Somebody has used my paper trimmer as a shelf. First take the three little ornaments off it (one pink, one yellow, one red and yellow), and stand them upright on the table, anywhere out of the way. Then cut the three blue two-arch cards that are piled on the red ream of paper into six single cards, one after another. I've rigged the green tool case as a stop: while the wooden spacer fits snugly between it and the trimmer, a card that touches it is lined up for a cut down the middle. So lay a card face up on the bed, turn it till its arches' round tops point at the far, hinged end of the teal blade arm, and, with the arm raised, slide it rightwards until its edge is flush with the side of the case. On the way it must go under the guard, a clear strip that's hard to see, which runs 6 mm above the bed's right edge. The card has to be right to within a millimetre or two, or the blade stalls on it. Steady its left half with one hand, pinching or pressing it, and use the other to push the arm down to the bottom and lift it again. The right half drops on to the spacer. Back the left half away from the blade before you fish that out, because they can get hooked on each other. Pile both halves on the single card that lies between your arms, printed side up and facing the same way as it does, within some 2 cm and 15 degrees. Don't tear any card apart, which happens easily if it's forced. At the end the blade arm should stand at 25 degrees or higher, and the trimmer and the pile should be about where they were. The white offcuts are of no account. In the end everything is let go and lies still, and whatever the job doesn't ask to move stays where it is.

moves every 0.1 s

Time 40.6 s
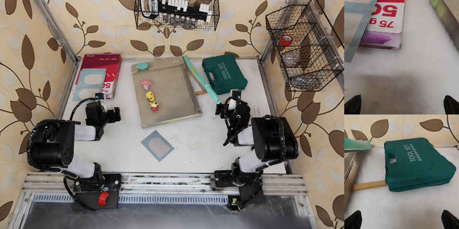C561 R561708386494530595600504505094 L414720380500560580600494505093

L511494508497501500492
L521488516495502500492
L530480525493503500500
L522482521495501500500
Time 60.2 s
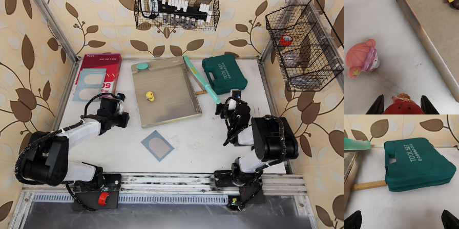C561 R561708386494530595600504505094 L435719368515582556597500475040

L499518499
L500514500
L500514500
L499515499
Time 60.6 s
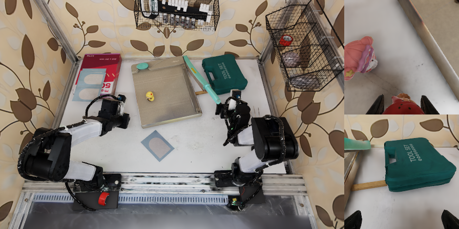C561 R561708386494530595600504505094 L435721369515581556597500475040

L499517498
L499515498
L499511498
L499508498
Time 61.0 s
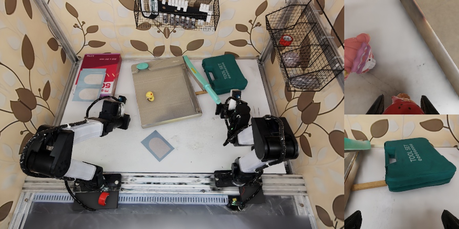C561 R561708386494530595600504505094 L435723369515581556597500475040

L499508497
L498509497
L498509496
L499508496
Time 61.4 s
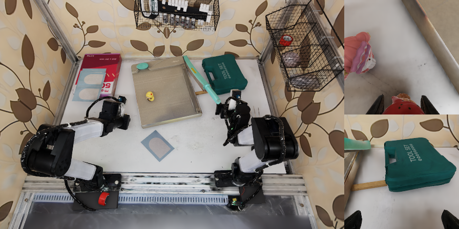C561 R561708386494530595600504505094 L435725369515582556597500475040

L500505497
L500502499
hold
hold
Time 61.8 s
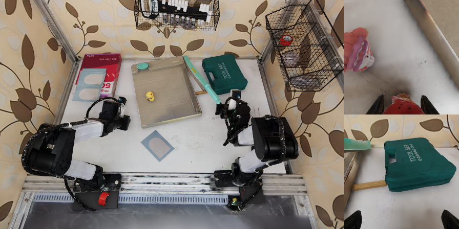C561 R561708386494530595600504505094 L435725368515582555597499474040

hold
hold
L500500500500500500526
L500500500500500500526
L500500500500500500524
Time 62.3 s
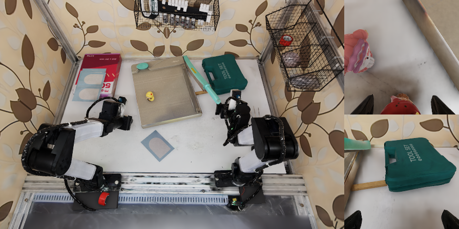C561 R561708386494530595600504505094 L435725369516582555597499474064

hold
L500502498
L500502498
L497484490
L495466482
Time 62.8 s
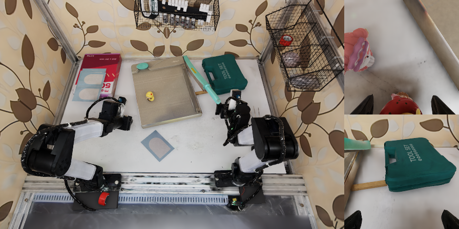C561 R561708386494530595600504505094 L434724367515582555597499474065

L499449487500501501507
L504441497500503501507
L515458511497505502500
L523478515495506502500
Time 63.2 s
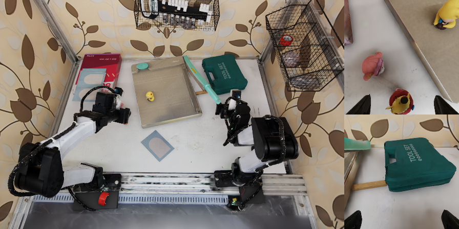C561 R561708386494530595600504505094 L436706370517579559596500472071

L530492517494507502500
L522497512495505502500
L524491517498504501500
L527487522500504500500
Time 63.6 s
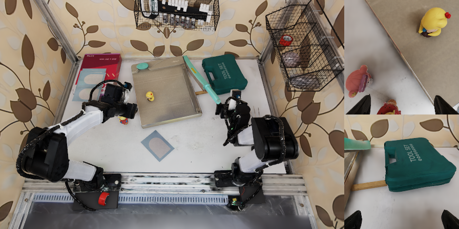C561 R561708386494530595600504505094 L444706375520582553594500465071

L532487526500505500500
L526489521500504500500
L522491517
L519491514500502500500
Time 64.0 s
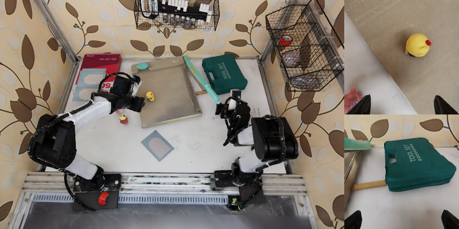C561 R561708386494530595600504505094 L453704382522582552592500460071

L519492514500502500500
L516492512
L514493510500501500500
L512493508
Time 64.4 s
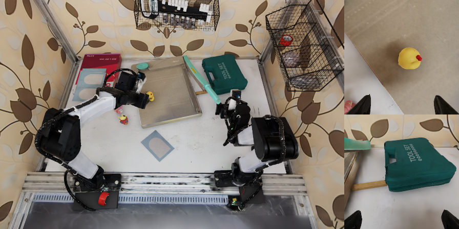C561 R561708386494530595600504505094 L457703386524582552591500458071

L510494507500501499500
L510494507
L510494507
L511493507
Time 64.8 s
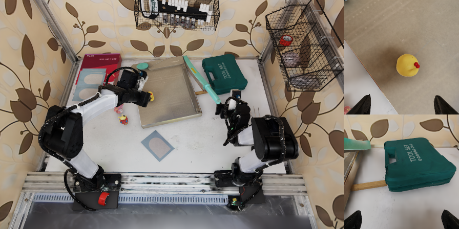C561 R561708386494530595600504505094 L459703388524582552590500457071

L510494505500501500500
L508494503
L505495501
L504495501
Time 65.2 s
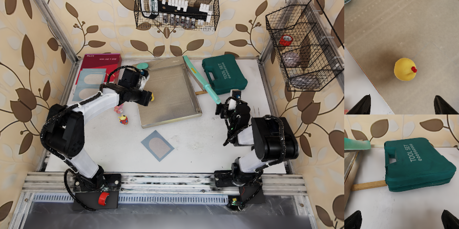C561 R561708386494530595600504505094 L460703389525582551590500457071

L504496501
L504495501
L504496501
L502498500
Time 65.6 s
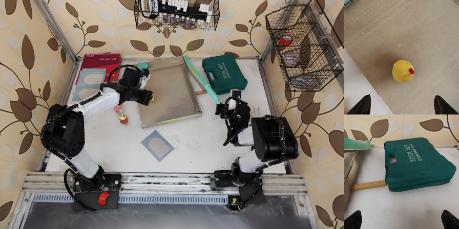C561 R561708386494530595600504505094 L461701389525582551590500456071

hold
hold
hold
hold
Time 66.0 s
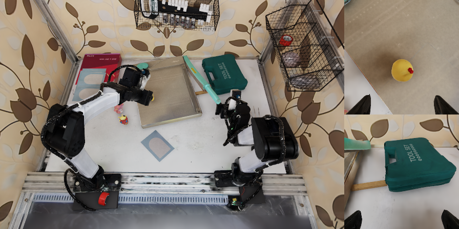C561 R561708386494530595600504505094 L461702389525582551590500456071

hold
hold
L504511509
L508524517
L509528520
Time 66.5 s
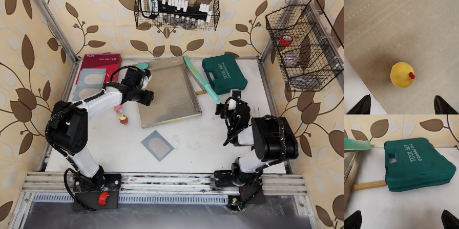C561 R561708386494530595600504505094 L462707391524584549590500457071

L510529523
L512525526504500498500
L512519527505500497500
L509510520505500497500
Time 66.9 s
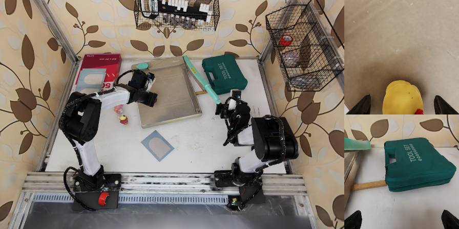C561 R561708386494530595600504505094 L465718396523585548590500457071

L505499513505500497500
L503492509505500497500
L502492508504499498500
L501493506503499499500
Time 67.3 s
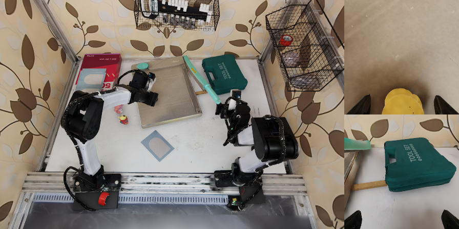C561 R561708386494530595600504505094 L466718398524584549590499457071

L501494505503500499500
L500496504502500499460
L500497502501500499460
L499498501501500500460
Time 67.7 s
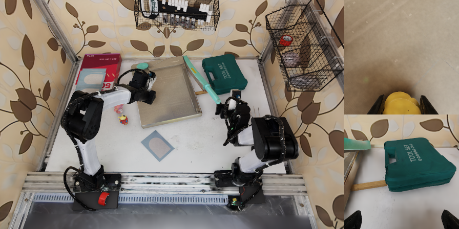C561 R561708386494530595600504505094 L466717399526582550590499456038

L499499500501500500462
L499499500501500500462
L499499499500500500462
L498482498
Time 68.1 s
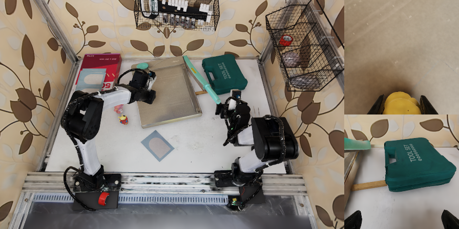C561 R561708386494530595600504505094 L467717399526582551590499456038

L496464496
L486459489500498500490
L475459482501495500490
L468471476500494500490
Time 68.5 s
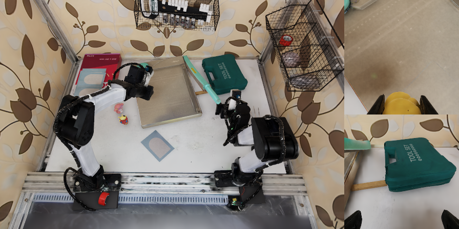C561 R561708386494530595600504505094 L464705398526580554591499458038

L461490469496492502490
L460502466494492502490
L460505465494492502490
L460501466496491501490
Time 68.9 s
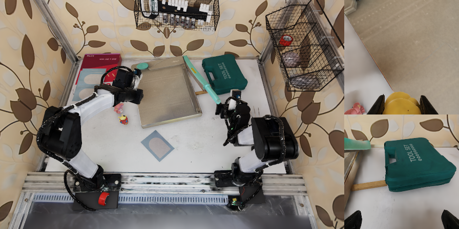C561 R561708386494530595600504505094 L452702389521581554594499465038

L460498467498491501490
L461498467498491500490
L461500467497491500490
L462503466497491500490
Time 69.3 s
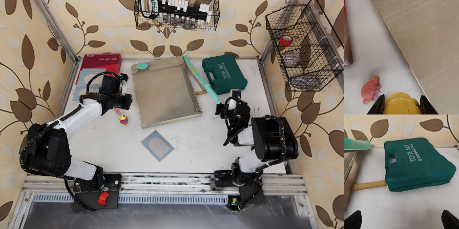C561 R561708386494530595600504505094 L439700381516580557597499475038

L464505465497492500490
L465510463496492501490
L467514463496492501490
L468517464496492501490
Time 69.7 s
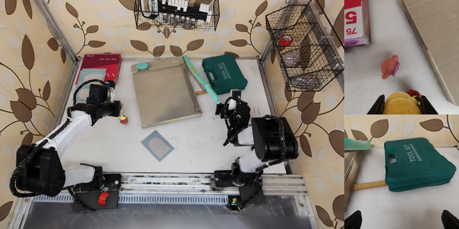C561 R561708386494530595600504505094 L428700371510580559599499485038

L470524464496492500490
L472527465496492500490
L475530466497493500490
L482533475498495501490
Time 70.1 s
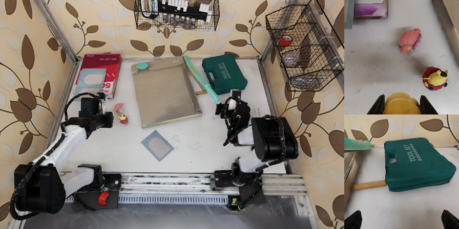C561 R561708386494530595600504505094 L418708360503582557600499496038

L488532484
L494530491500499501490
L495521496
L498518500
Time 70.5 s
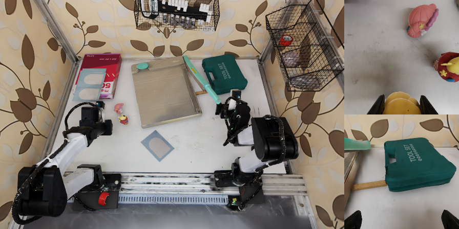C561 R561708386494530595600504505094 L416717356502583556600499498038

L499516501
L500517500
L500516499
L500514500
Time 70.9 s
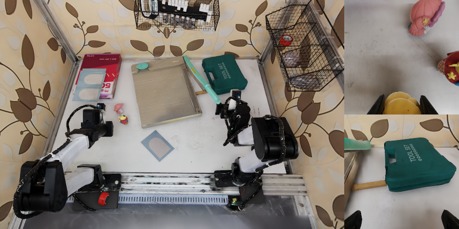C561 R561708386494530595600504505094 L416721357502582557600499498038

L500513499
L500513499
L500514498
L499511497
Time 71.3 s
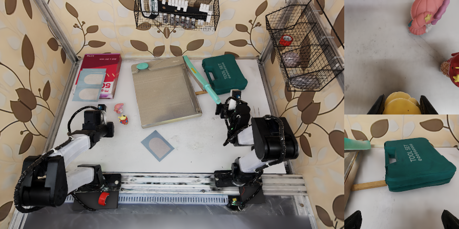C561 R561708386494530595600504505094 L416723357502582558600499498038

L499509497
L499506497
L500506496
L500507495
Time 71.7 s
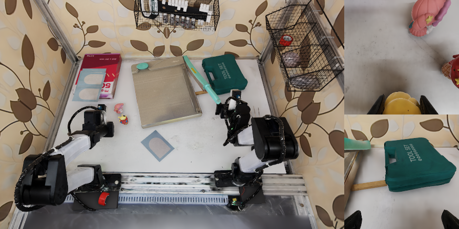C561 R561708386494530595600504505094 L416724358501581559600499498038

L500507494
L500506495
L500504497
L500502498
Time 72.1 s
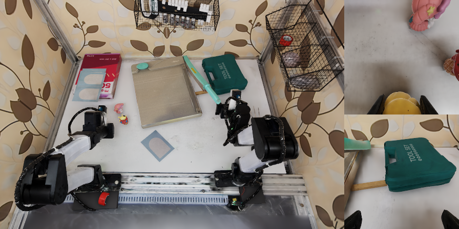C561 R561708386494530595600504505094 L415725357501582557600500498038

hold
hold
hold
L501500500500500499526
L501500500500500499526
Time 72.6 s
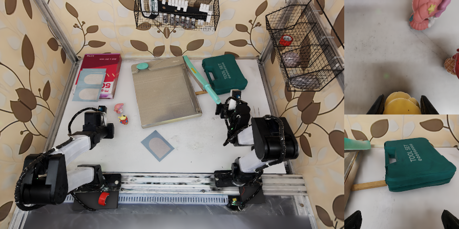C561 R561708386494530595600504505094 L415725357501582557600500498051

L501500500500500499524
hold
hold
hold
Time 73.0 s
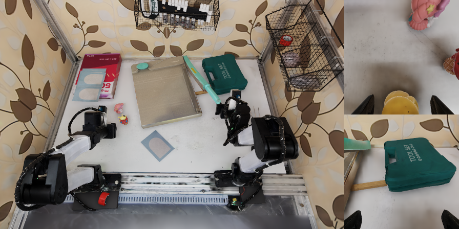C561 R561708386494530595600504505094 L416725357502582557600500497063

L500482491
L499464483
L497455486502496495483
L494456493502493490483
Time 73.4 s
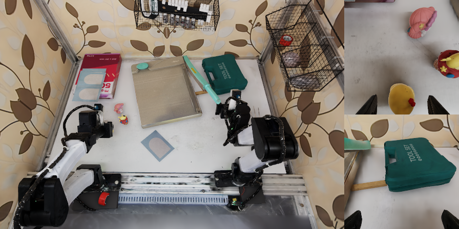C561 R561708386494530595600504505094 L415714355502578562600498499051

L493479500500490485490
L494495506500488481500
L495499515504488478500
L494497522507487477500
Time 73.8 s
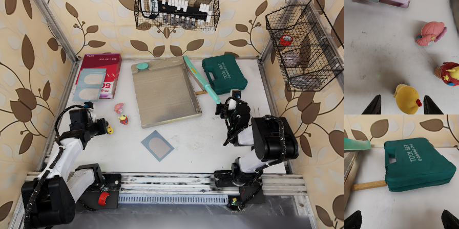C561 R561708386494530595600504505094 L411713356507578562597481513047

L493494526511487477500
L494494527512487477500
L492493527513487477500
L491492527514487477500
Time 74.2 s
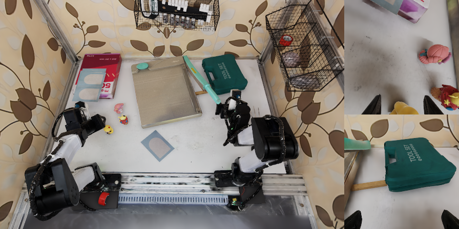C561 R561708386494530595600504505094 L407714362512571569588460526047

L489490527514487477500
L488489527515487477500
L487488527515487477500
L486488526515487477500
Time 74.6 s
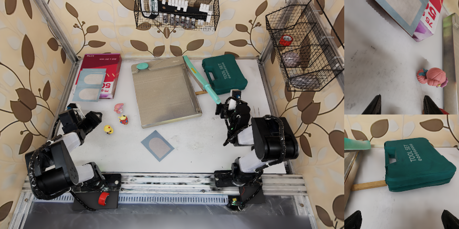C561 R561708386494530595600504505094 L402716368515562577571439535047

L485487525515488477500
L484486524516488477500
L483485523516488477500
L483485522516488478500
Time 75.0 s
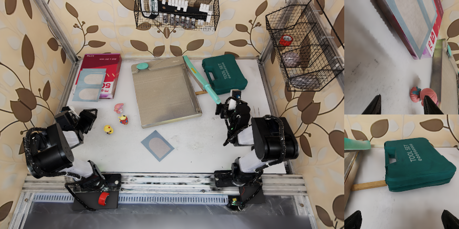C561 R561708386494530595600504505094 L396717373516551585549422538047

L482483521516487478500
L481483520516487478500
L481484518515488480500
L483484516514490482500
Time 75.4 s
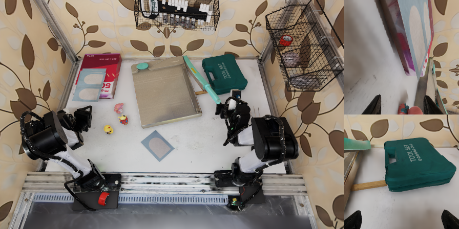C561 R561708386494530595600504505094 L391717378512540591525410536047

L485484514513491485500
L490483511511494490500
L491485510510495492500
L491487509509496493500
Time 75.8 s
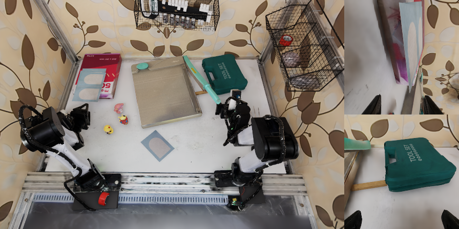C561 R561708386494530595600504505094 L388715380509531594512405530047

L490491509508496492500
L490492509508495492500
L489490510508495492500
L491488509507496495500
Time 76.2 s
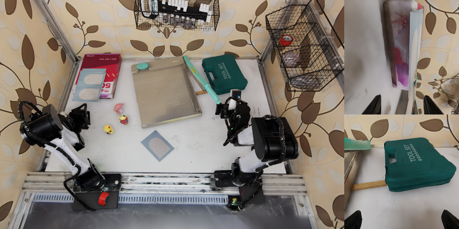C561 R561708386494530595600504505094 L386716381507528596502404528047

L492488508506497497500
L494489507505498499500
L495492506504499500500
L495494506503499501500
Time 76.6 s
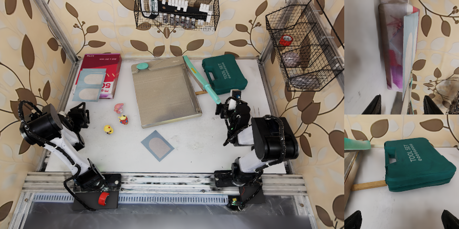C561 R561708386494530595600504505094 L385714382507525597500403525047

L495495505
L496496504
L498498502
hold
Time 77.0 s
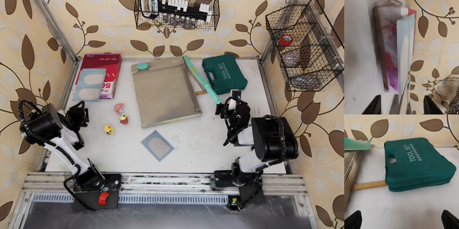C561 R561708386494530595600504505094 L384713383506523597500403523047

hold
hold
hold
L500502507
L501503514
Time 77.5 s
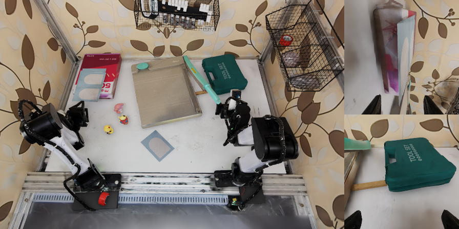C561 R561708386494530595600504505094 L383713384505523597500403523047

L501504519
L503504520
L503504517500500500500
L503504516
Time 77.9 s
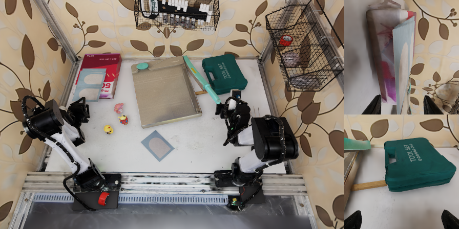C561 R561708386494530595600504505094 L383714390505522597501403522047

L503503512
L503501509
L502501505500500499460
L502503502499501499460
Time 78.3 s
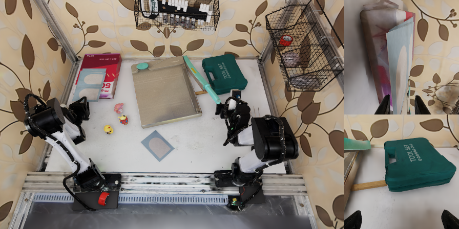C561 R561708386494530595600504505094 L383714392504522598501402522015

L503503501499501499474
L503502501499501499495
L503502501
L503502500
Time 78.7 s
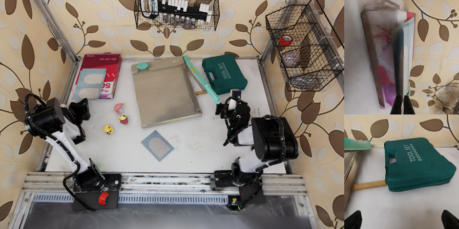C561 R561708386494530595600504505094 L383714393504522598501402522001

L504502500
R498489505496499499460 L504482500
R497478511492498497460 L503462499
R495466515489496496470 L505443500500502500499
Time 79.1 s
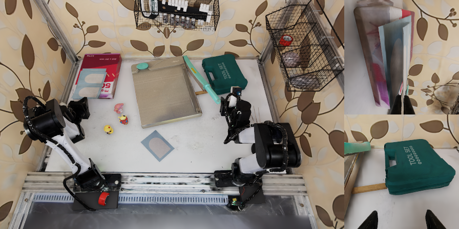C561 R561701388494530595600504505053 L384708393505522598501402522001

R494468514485495495490 L508436500501504501499
R493486505478495495495 L523459502498511500499
R492497499475495494500 L536482502494517499499
R492504494478495495500 L536500501493517498499
